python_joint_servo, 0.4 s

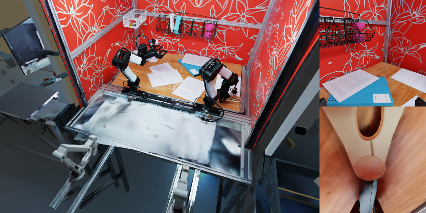R joints -37 68 30 -52 0 18, 120 -393 18, -1 1 -100, -82 -57 0, 13. L joints -9 61 22 48 37 -7, 301 146 281, 67 -73 14, -74 -67 2, 95. Camera -1101 -305 1031, 68 24 -69, 33 -95 0
right.servo_j([-0.642, 1.195, 0.524, -0.906, 0.005, 0.307])
right.gripper.move(0.013)
left.servo_j([-0.164, 1.060, 0.386, 0.839, 0.650, -0.127])
left.gripper.move(0.095)

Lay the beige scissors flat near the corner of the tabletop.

right.servo_j([-0.642, 1.197, 0.524, -0.906, 0.007, 0.309])
right.gripper.move(0.040)
